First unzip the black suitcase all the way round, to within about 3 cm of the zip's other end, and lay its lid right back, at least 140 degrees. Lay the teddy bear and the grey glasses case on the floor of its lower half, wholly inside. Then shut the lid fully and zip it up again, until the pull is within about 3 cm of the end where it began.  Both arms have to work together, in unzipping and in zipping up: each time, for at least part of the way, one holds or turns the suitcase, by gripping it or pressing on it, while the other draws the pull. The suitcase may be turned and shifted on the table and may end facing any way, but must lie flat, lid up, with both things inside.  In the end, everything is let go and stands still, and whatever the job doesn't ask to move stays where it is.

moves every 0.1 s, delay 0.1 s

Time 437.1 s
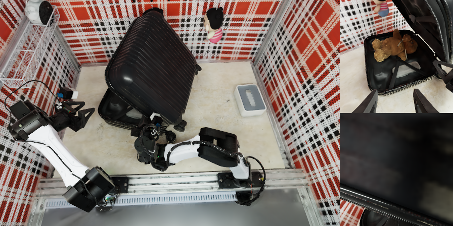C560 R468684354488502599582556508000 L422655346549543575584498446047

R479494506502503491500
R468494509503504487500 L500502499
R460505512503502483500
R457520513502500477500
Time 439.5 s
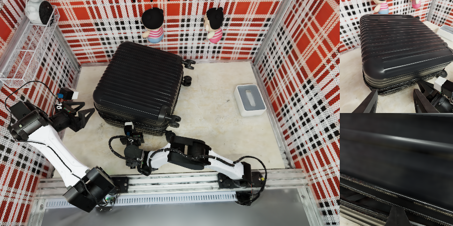C560 R453705355491499600600498509000 L422656346549543575584499446047

R491521496500495495500
R490520494500495495500
R491520491499495496500
R491519488499494497500
R491519486498493497500
R491517485497493498500
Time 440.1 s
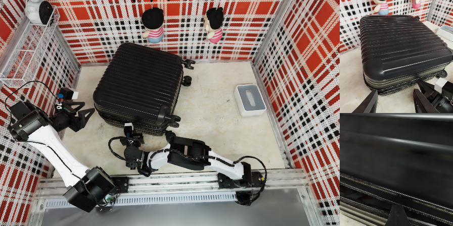C560 R453705354490499600600498510000 L422656346549543575584499446047

R491516486497493497500
R491509488497493499500
R491502493498494501500
R491501495499494501500
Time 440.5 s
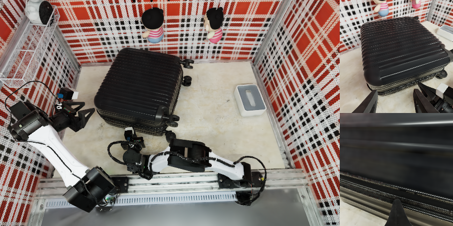C560 R453709350489502599599495511000 L422656346549543575584499446047

R490503495499494500500
R490506495499494499500
R490506495499494499500
R489505495499494499500
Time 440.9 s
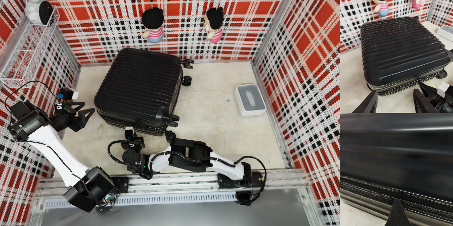C560 R454708350489502599599497511000 L422656346549543575584499446047

R490504496499494499500
R492503497500495499500
R494502499500497500500
R497501500
